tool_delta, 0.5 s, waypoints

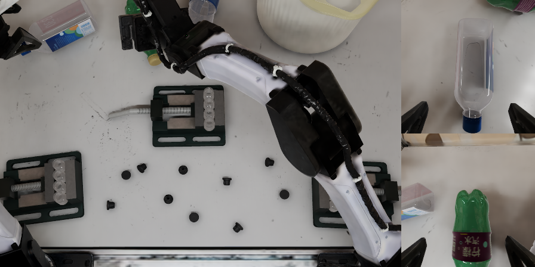R -117 806 523, -42 65 64, 91 27 32, 94. L -364 799 512, 50 81 31, 53 0 -85, 94. Camera 878, -1 94 33, 100 1 0

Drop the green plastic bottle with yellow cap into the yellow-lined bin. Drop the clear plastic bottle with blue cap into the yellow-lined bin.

R490501532499499500500 L492506541498498499500
